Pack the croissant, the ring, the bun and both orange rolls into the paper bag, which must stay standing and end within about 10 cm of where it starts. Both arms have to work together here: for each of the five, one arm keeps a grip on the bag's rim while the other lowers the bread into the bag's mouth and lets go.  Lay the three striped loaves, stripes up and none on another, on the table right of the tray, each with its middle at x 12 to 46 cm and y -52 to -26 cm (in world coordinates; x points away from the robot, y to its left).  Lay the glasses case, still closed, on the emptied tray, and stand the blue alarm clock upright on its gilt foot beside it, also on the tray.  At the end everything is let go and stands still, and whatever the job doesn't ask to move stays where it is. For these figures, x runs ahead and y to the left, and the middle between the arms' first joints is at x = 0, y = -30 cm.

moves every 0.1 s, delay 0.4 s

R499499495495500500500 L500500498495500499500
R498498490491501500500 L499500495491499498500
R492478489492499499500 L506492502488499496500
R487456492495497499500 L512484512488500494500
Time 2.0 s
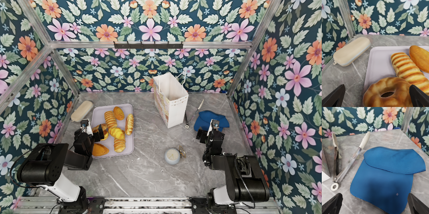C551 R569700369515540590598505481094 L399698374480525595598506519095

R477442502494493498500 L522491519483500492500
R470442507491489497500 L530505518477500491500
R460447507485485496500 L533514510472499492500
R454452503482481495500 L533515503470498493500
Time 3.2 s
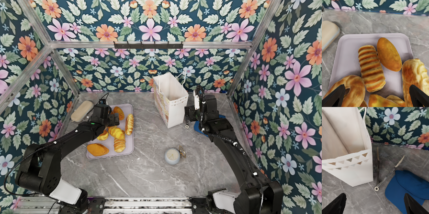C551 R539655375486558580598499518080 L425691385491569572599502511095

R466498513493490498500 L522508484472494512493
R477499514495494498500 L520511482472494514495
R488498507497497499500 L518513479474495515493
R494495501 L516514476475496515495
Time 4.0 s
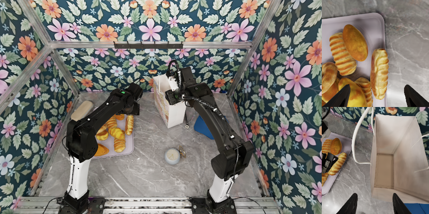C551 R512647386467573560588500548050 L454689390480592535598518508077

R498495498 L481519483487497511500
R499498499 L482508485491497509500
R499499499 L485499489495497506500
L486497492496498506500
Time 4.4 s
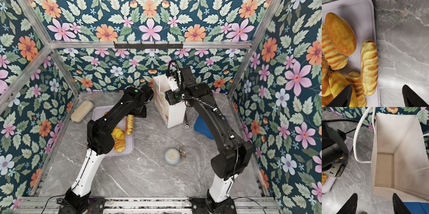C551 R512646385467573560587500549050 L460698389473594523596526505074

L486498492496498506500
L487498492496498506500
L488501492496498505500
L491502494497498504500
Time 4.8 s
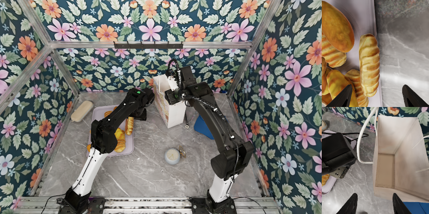C551 R512646385466573559587500549050 L459700387471594518596529504074

L495503496498499502500
L498503497
L500503498
L500502499
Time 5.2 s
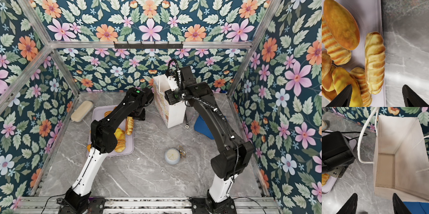C551 R512645385466573559587500549050 L456699386467593516594533505074

hold
hold
hold
L501499501
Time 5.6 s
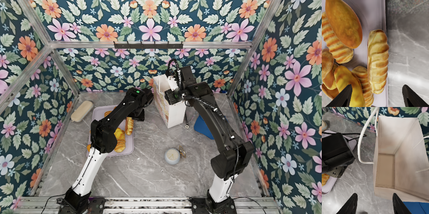C551 R511645385466573560587500549050 L455699385466593515594534505074

L502499501
L502498502
L502497502
L501497502
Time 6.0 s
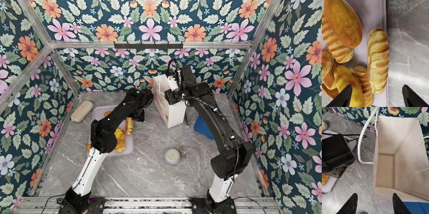C551 R511645385466573560587500549050 L455700385465593514594534505074

R494509507501499501500 L499510506503500499500
R488517514503498501500 L496522511504501498500
R486525517502498501500 L491530510503500498500
R485532519 L489524512505500497500
R487533518 L491512513507501496500
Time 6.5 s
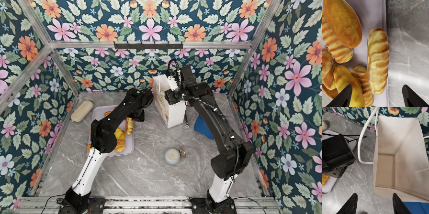C551 R511645385466573560587500549050 L455701385465593514594534505074

R489532516499499500500 L493504511506501497500
R492523510 L498494510506502497500
R494514507 L501488509506502497500
R496510504 L502487505504502498500
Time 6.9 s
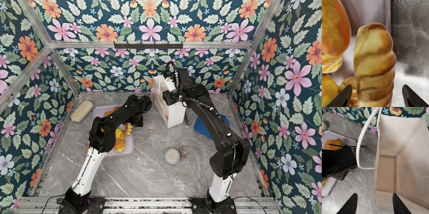C551 R509650389465572560586500550050 L451716385463592509593537505074

R497509503 L501486504504502498500
R498510503 L501486503503502498500
R498510502 L500486502503502499500
R498509502 L500487502
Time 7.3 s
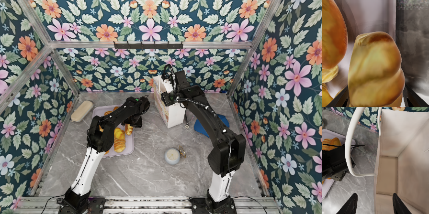C551 R507655391465572560586500551050 L449719387464593512593535506074

R498507501 L500490501
R499504501 L500495501
R499502500
L499502499
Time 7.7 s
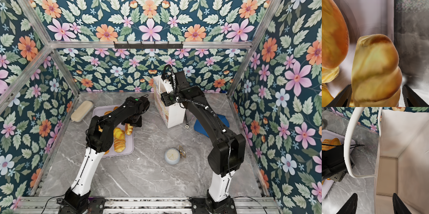C551 R507656391464572560586500551050 L450717387465593513594534505074

L499502499
L499502499
L499502499
L499502499
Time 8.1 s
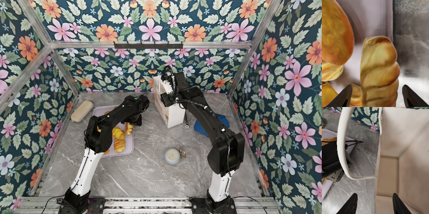C551 R506657392464572559586501551050 L450715387466593515594534505074

L499503499
L500502499
L500502499
L500502499
L500502499
L500502499
L500502499
L500502499
L500502500
L500502500
R501500500500500500460 L500502500499500500460
R501500500500501500460 L500502500499500500460
R501500500500500500469 L500502500500500500460
R501500500500500500489 L501502501500500500464
L501502501500500499466
L501502501500500499466
L501502501500500500466
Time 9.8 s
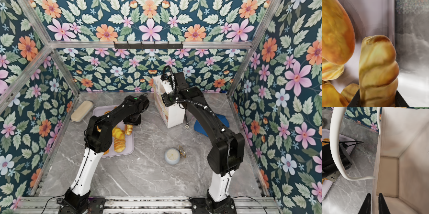C551 R506657392464572559586500551006 L449715387465593515594534505036

L500486500501497500490
L499470500502495500490
L506447507513489495490
L513432512523484491490
L525442505529479488490
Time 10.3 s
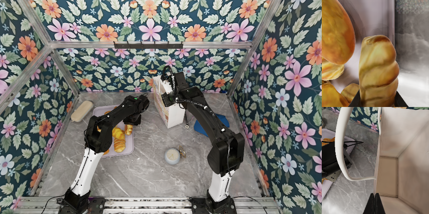C551 R506657392464572559586500551001 L450714387465593515594534505035

L535446502535477484490
L544455495538476480490
L548466495538475477490
L546473498538474472490
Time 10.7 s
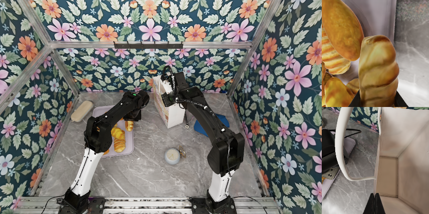C551 R506657392464572559586500551001 L451704390468592522594528520035

L543476501537473469490
L542476501536473466490
L543472503536474463490
L545472502535475460490
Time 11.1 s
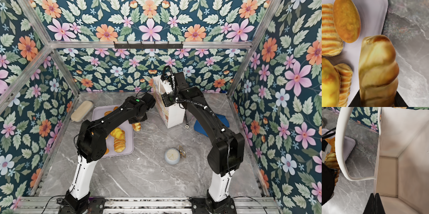C551 R506657392464572559586500551001 L464698383476588542591505542035

L545472501533476458490
L546470501531478455490
L546467500530479453490
L541477499527482454490
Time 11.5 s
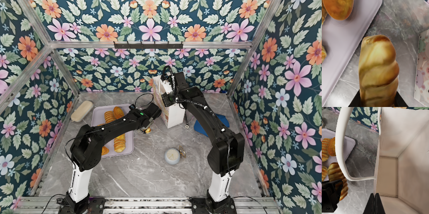C551 R506657392464572559586500551001 L475700378486580558576471558035

L537487498524485455490
L523508499519488464490
L512522501514491472490
L508522504511494481490
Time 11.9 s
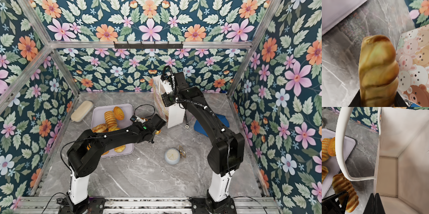C551 R506657392464572559586500551001 L486701374500569572549437560035

L507523504508496487490
L508509505507497490490
L508497505506498491490
L506496503504499494490
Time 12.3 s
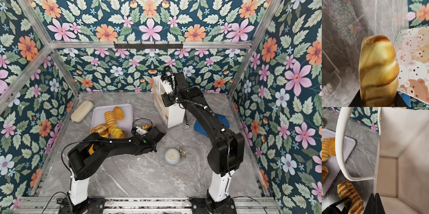C551 R506657392464572559586500551001 L489710371508562578529424558035

L504496501503500495490
L504497501503500496490
L504497500503500496490
L504497500502500497490
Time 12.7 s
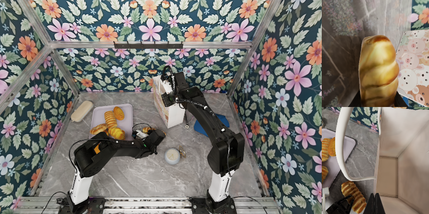C551 R506657392464572559586500551001 L490715372509559580523420556035

L503498501
L502498500
L502499500
hold
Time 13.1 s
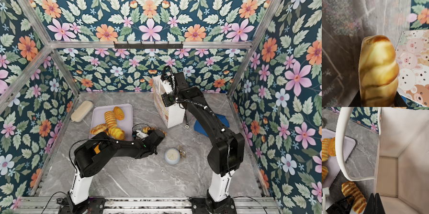C551 R506657392464572559586500551001 L490715372510557581521419555035

hold
hold
hold
L499500500500500500520
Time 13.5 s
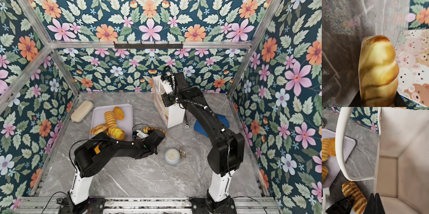C551 R506657392464572560586500551001 L490714372511557582520418554035

L499500500500500500520
L499500500500500500518
hold
hold
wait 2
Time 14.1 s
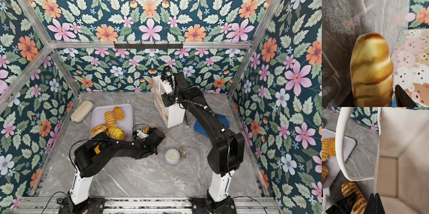C551 R506657392464572560586500551001 L491714372511556582519418554053

R486496498500499500499 L501491494506499495500
R473492496499497499499 L503482488512498490500
R472491495500495500499 L500475474515499488500
R475492496501492499499 L500463466516501487500
R491495498502488498499 L495446471513504493500
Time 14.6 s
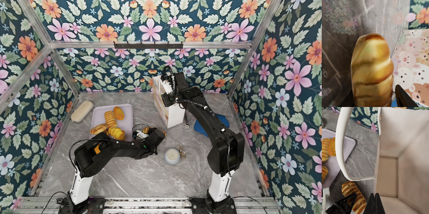C551 R506657392464572560586500551001 L490715372511556582519418553053

R497494498503484498499 L492431484512505497500
R502496497503478498499 L481436508505505508500
R506498496504474498499 L467455521497505521500
R509500489503467498499 L453479525487505532500
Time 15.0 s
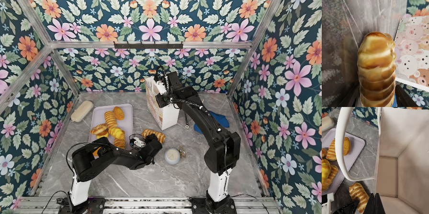C551 R498656389459573555582503557001 L488715361514549586518413547053

R510502481502461498499 L449489520480508537500
R512503482502461498499 L446488508475512536500
R515505485502463498499 L443484499472514534500
R517506490502467499499 L439483492469516531500
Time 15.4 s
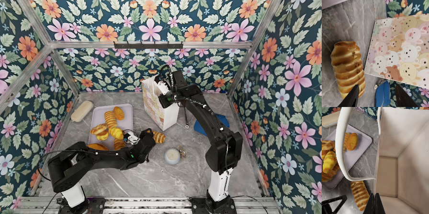C551 R500656387448572545568504573001 L479697366511546588526413542053

R519506492502470499499 L437484487466517529500
R518505496503475499499 L435488483463519525500
R518506501504480499499 L435489480461520522500
R512506501503486499499 L435492479459521516500
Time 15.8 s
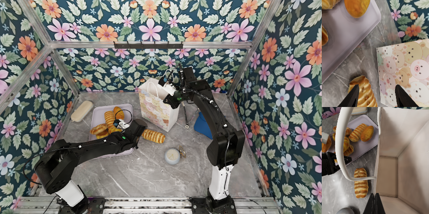C551 R506656384436572527543505590001 L461692372497564576553436556053

R507505500503490498499 L437494479457522511500
R503505499502493498499 L437504480455523504505
R501505500502495498499 L437512480453523498505
R501505501502496498499 L436513481458522489505
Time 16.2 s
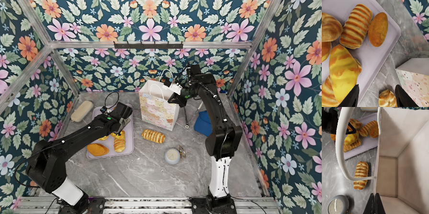C551 R511656384431571516526504596002 L438686374486582555570469564053

R501504502502496498499 L436510484463519483500
R501504502501497498499 L444512483473515481500
R501504502 L454516484480512480500
R501503501 L482520478485510484500
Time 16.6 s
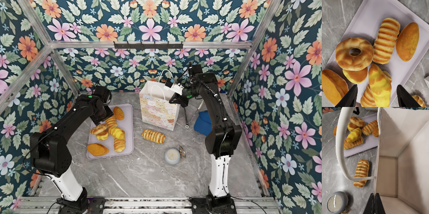C551 R512656383431571514523504597002 L417686378486595527578493563058

R501502501 L502520478489508488500
R501502502 L515511483493507491500
R501502501 L516505487495505493500
R501502501 L511497493498503494500
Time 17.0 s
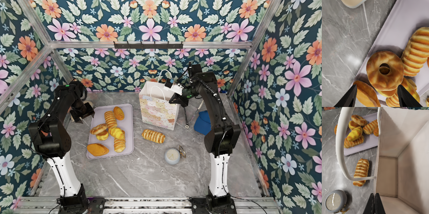C551 R512657383431571512520502598002 L392692379499600505581498559060

R501502501 L509496493498502495500
R501502501 L509496492497501495500
R501502501 L508496492497501496500
R501502501 L507496492497501496500
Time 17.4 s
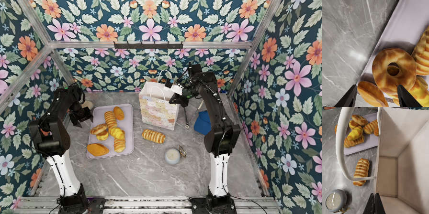C551 R512657383431571512519502598002 L392697376503600498584498555060

R501502501 L505496494498501497500
R501502501 L504496496
R501502501 L502497498
R501502501 L500497500
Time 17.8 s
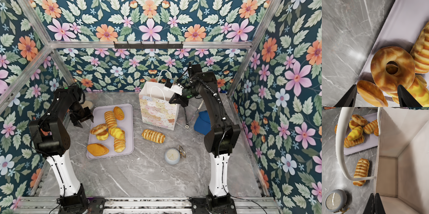C551 R512657383431571512519502598002 L393697375506600497584497554060

R501502501 L500497501
R501502501 L499497502
R501502501 L499497502
R501502501 L499497502
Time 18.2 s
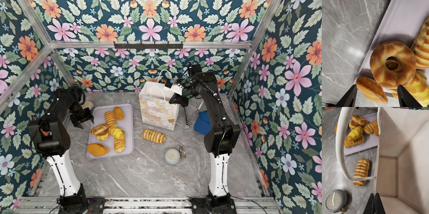C551 R512657383431571512519502598002 L394697374508600495585496553060

R501502501 L499497502
R501502501 L499498502
R501502501 L499498501
R501502501
R501502501
R501502501 L501513504502499501500
R501502501 L502527508504499501500
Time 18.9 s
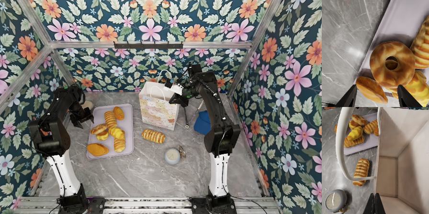C551 R512657383431571512519502598002 L394697374508600495585496553060

R501502501 L504539506503499501500
L504544503
R501502501 L503539502501498500500
L502535500
R501502501 L501524501
R501502501 L501518500
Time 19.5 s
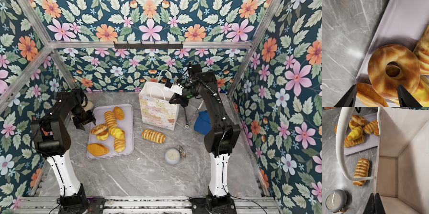C551 R512657383431571512519502598002 L395704374508600496585495552060

R501502501 L501512501
R501502501 L501510500
R501502501 L501510498
R501501501 L501509497497499500500
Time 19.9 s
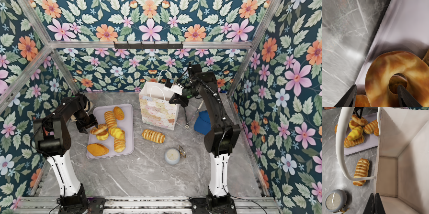C551 R512657383431571512519502598002 L396712374508600497585495552060

R501501501 L501508497
R501502501 L501507498
R501502501 L500507498
L500506498
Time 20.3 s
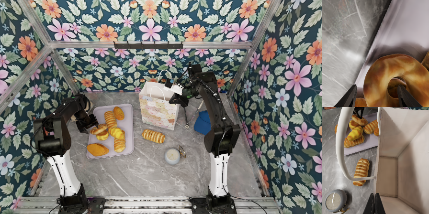C551 R512657383431571512519502598002 L396712374508600498585495553060

R501501501 L499503498
hold
R501502501
hold
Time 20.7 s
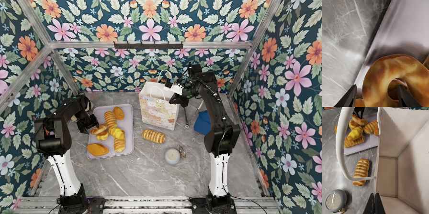C551 R512657383431571512519502598002 L397714374508600497584495553060

R501502501 L500499499500500499460
L500499499500500499460
L500499499500500500460
L500499499500500500473
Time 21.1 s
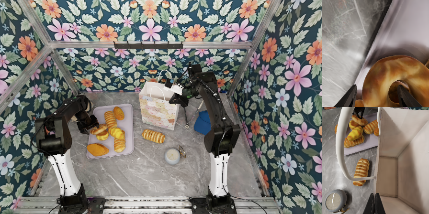C551 R512657383431571512519502598002 L397714374508600496584495553060

L500500499500500500474
L500500499500500500474
L500500500500500500475
L502485498500503498490
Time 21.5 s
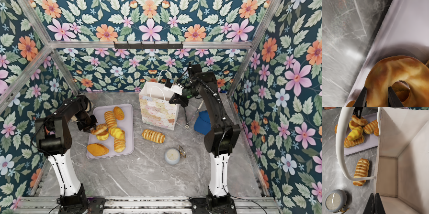C551 R512657383431571512519502598002 L396714374508600496584495553027

L504470496500505497490
L505444501508511495490
L504421509517516494490
L509410523527521493490
L514406534534524493490
L526422544535528493490
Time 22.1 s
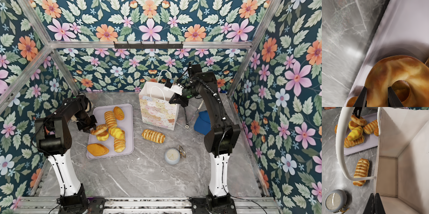C551 R512657383431571512519502598002 L397712373509599494585495552027

L535437550534530493490
L541445552533531493490
L546445556535532493490
L547444555536532494490
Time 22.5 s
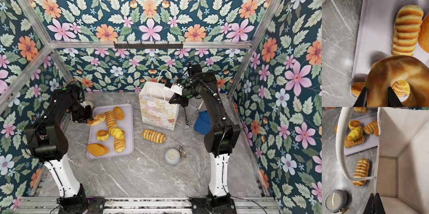C551 R512657383431571512519502598002 L399690379516598513592480533027

L546445553536532494490
L547443548537531495490
L549439544538532495490
L550435538540531496490
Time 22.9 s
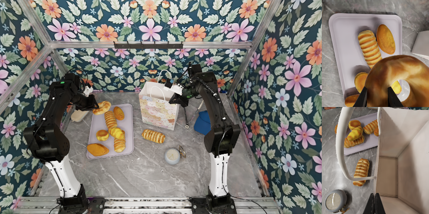C551 R512657383431571512519502598002 L413673393532588535594467496026

L550431535541532496490
L551429531542531497490
L551427529544530498490
L560435526544528499490
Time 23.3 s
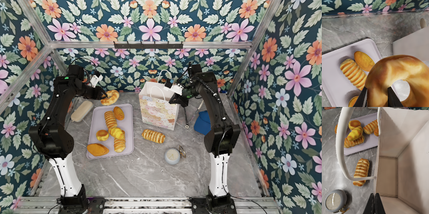C551 R512657383431571512519502598002 L426661403548575546587468461026

L570442525543527499490
L580453525541525499490
L586461524539523498490
L586468518536520497490
